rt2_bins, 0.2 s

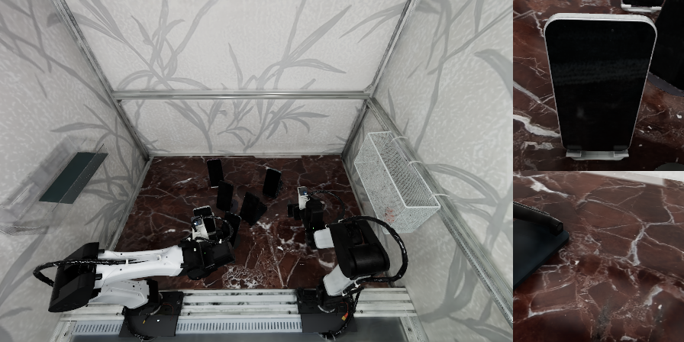R 382 -260 81, 91 7 -40, 13 -98 12, 95. L 210 137 132, 82 19 -53, 24 -97 3, 95. Camera -123 -57 890, 64 -1 -76, -1 -100 0

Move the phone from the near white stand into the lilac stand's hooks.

0 128 128 128 128 128 128 0 128 128 128 128 128 128 0
